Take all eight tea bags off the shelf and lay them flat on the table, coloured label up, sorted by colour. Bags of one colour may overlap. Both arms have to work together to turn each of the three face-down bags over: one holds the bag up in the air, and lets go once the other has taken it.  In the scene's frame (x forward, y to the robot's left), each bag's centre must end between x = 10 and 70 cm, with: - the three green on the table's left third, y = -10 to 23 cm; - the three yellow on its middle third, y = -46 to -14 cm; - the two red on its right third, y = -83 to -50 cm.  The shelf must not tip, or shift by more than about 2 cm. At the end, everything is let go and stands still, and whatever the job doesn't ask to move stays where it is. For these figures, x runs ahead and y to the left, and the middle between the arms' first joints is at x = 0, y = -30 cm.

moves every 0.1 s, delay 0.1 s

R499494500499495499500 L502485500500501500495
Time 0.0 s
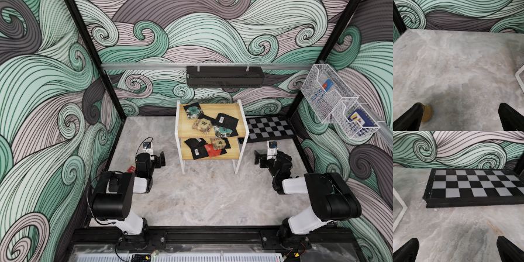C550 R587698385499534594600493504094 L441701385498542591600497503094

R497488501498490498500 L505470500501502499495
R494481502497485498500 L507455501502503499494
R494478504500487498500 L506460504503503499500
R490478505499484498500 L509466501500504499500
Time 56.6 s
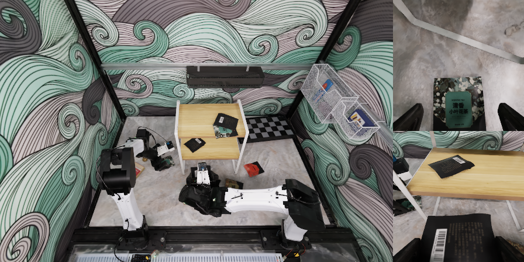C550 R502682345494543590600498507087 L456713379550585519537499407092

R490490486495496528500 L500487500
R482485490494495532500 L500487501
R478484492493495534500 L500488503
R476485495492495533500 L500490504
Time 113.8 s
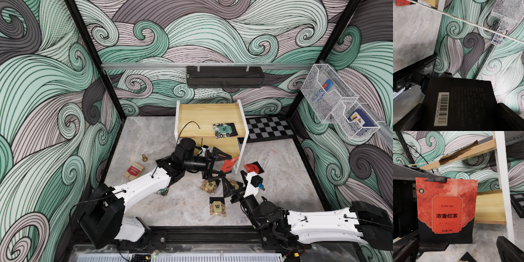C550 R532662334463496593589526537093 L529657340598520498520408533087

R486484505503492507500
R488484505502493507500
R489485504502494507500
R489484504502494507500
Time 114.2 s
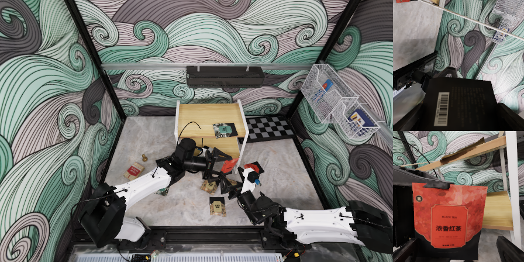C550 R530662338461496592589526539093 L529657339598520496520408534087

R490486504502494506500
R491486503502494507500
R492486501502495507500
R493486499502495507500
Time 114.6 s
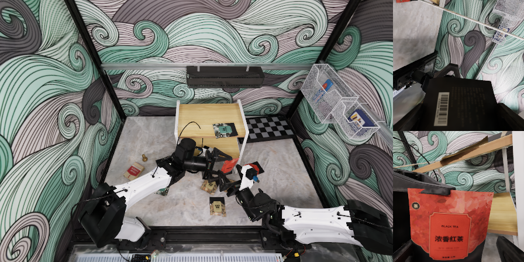C550 R529662340461496592588526539093 L529657339598520496520408534087

R494486497502495507500
R495485497503495507500
R495486497503496507500
R496486497503496507500
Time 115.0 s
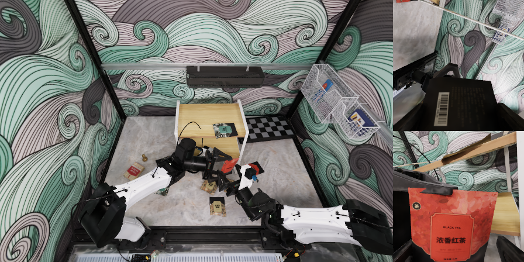C550 R528662340460496592588526540093 L529657339598520496520408534087

R497488498502496506500
R498491498501497504500
R499494499501498503500
R500495499
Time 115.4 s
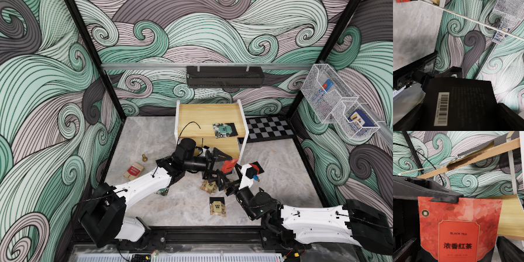C550 R527659340457493590585529543093 L529657339598520496520408534087

R501498499
R501500500
hold
hold
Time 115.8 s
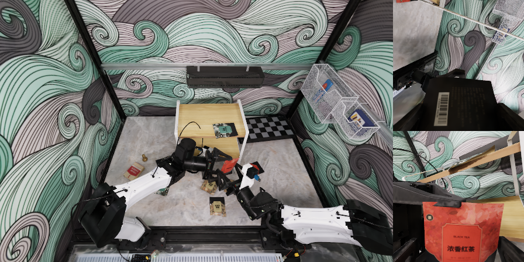C550 R527658339456491590584531544093 L529657339598520496520408534087

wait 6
R503502499499501499495
R505502498499501499495
R505502498499501499492
R503505499499501498492
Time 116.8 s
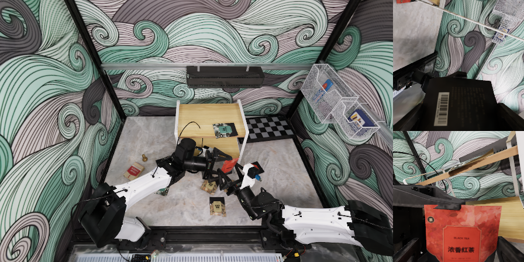C550 R527656339457490590584532544088 L529657339598520496520408534087

R501509500499501496492
R501510500499501496492
R501510500499501496492
R501510500499501496492
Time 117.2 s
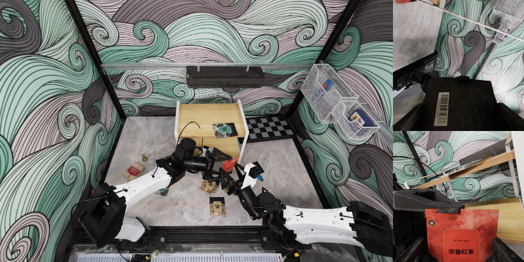C550 R528656339457489590583533544076 L529657339598520496520408534087

R501510500499500496492
R500509500499500496492
R499507500499500497492
R499506499499500497492
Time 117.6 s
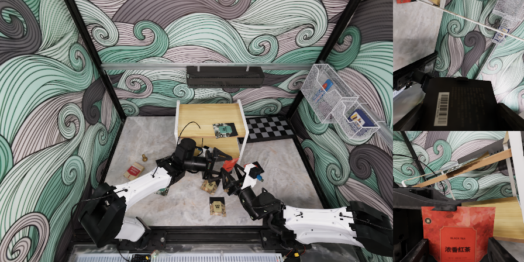C550 R528657339458490590584532543067 L529657339598520496520408534087

R499506500499500497495
R499506500499500497495
R499506500499500497506
R499505500
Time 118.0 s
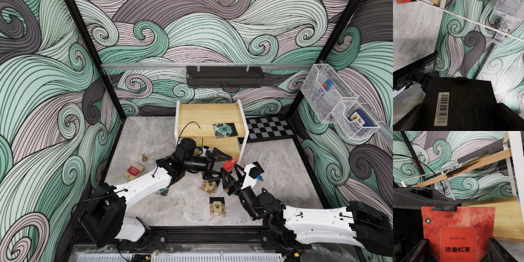C550 R528657339458490590584533543067 L529657339598520496520408534087

R499505500
R499505500
R499504500
R499504499
R499503499
R499503500
R499503500
R499503500
R499503500
R499503500
R499502500
R499502500
R499502500
R499502500
R499502500 L500498500501500500514
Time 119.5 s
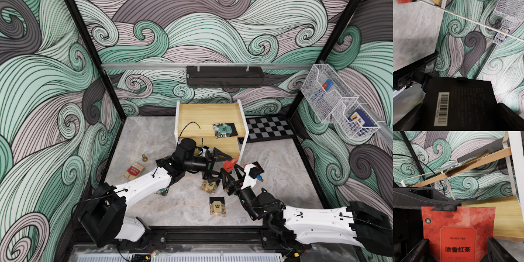C550 R528657339458491590584533543067 L529658339598520496520408534087

R500502500 L499498500501500500506
L498498501501500499505
R501497500 L497495503
R504495495500500504500 L487495511502501498500
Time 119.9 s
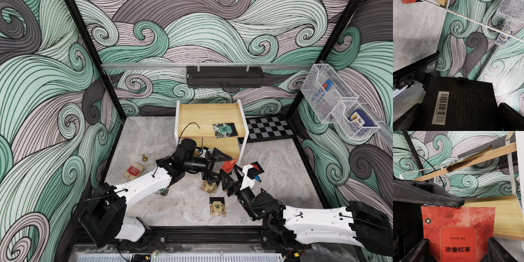C550 R528659339457493590586529543067 L529659339597522496522409536093

R508493490501500504500 L477494518502501498500
R516506494496500500500 L477495513509500499495
R524513500492500500500 L484496499515500501495
R524506505491501504500 L493498484516502503493
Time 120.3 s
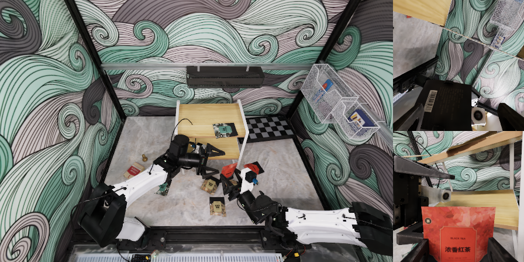C550 R530665337456501590588520543067 L523658345598521500519408533090

R522512509488501504500 L495499471517502505495
R518520510485499502500 L496504466518501508500
R514514508487499504500 L496508471514500508500
R514513506486499505500 L494504477516500509500
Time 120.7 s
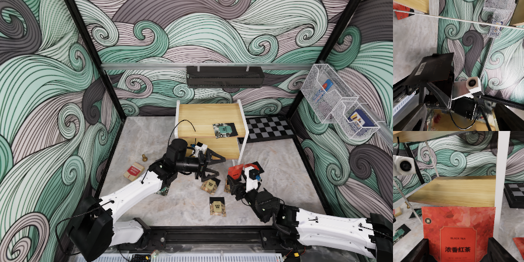C550 R539674340461517590592514537067 L522653336598520501520403513084

R514513505484498504500 L493503482518499511500
R517512505482499503500 L492497486520501512500
R518509505482500503500 L492488489523503512500
R514503502482499504500 L490480499525503511500
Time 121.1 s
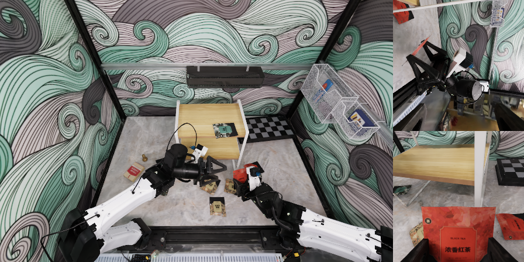C550 R548688341466541585594509533067 L521650329597526503526404494084

R514500502483500504500 L489481503525504511500
R514498501484500503500 L488483507524505512500
R514496501485500502500 L488484510524506512500
R515496501485499501500 L489486517524507512500
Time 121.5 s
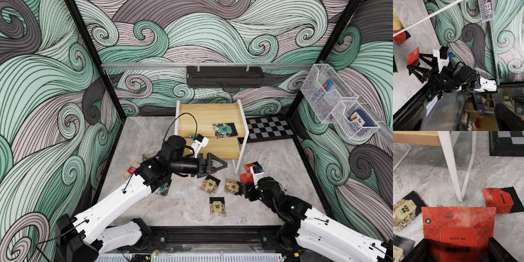C550 R558697340475564572596507527067 L519639330595529507530410468084

R515495502486499500500 L490490519523508512500
R516496502486499499500 L491491519522509512500
R516496503487499499500 L491489519522510512500
R517496505488499499500 L492488520523511511500
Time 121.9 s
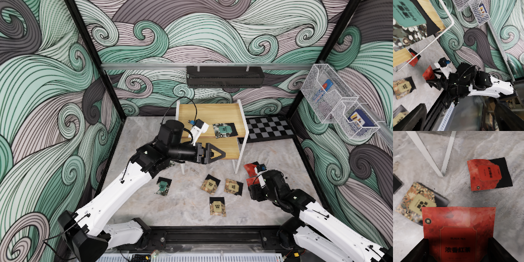C550 R568703336485583554597503524067 L517630338593534511535424445084

R517497507489499498500 L494489522523511511500
R513502509489498498500 L495493522522512511500
R510506512490497498500 L497495524521512511500
R503512517498498500500 L498499524521512510500
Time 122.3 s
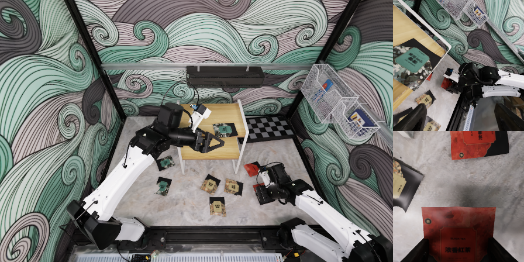C550 R577710331494595529597499523067 L516623347591538514535444425084

R496516522506499503500 L499501524520513510500
R492512526512500505500 L501506522519513510500
R491510528513502506500 L502507522518513509500
R490500532515503507500 L503512519516512509500
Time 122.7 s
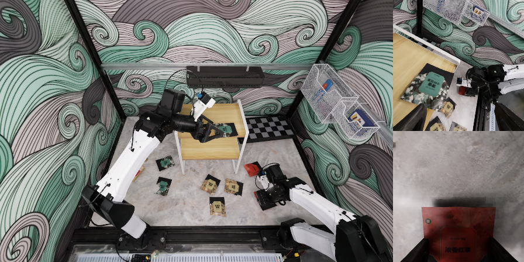C550 R580719328498598517596498527067 L517619357590541515531467411084

R490495534516503507500 L504514518515512508500
R491492531515503507500 L504516515513511507500
R491492528513503506500 L505517514512511507500
R492492527512504506527 L504518511509510506500
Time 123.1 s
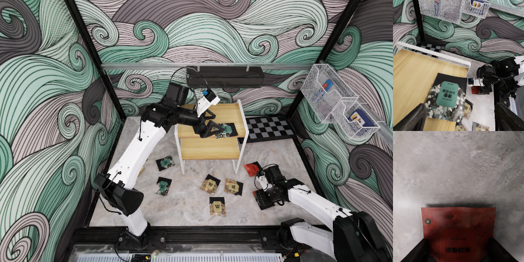C550 R579721329496598520596498528067 L519621364588544515524485404084

R493491526512504506527 L505518510508510506500
R493490525511504505516 L503519507506509506500
R493488523511504505500 L503518506505508505500
R494474523511504505500 L502516503502506504500
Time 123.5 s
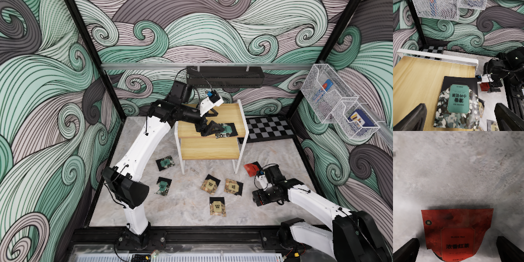C550 R579721330496598521596498528093 L521624369587546514517498401084

R494463522511503505500 L501513501501505503500
R493458524511503505500 L500511500499504503500
R494458521511503505500 L500509499498503502500
R496465514509504504500 L499509499497502502500
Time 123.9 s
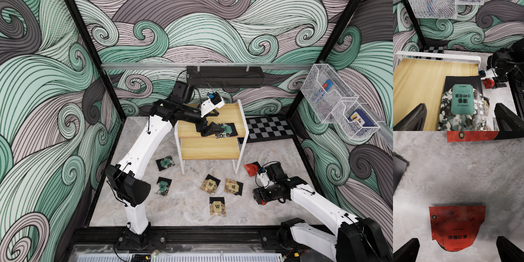C550 R578715331495597524596498528093 L521626370587547513513503401084

R497469510508504504500 L499510498496502502500
R497471511508503504500 L499510498495502502500
R496473514509503504500 L499509499496502502500
R496475515509503505500 L499506499497501501500
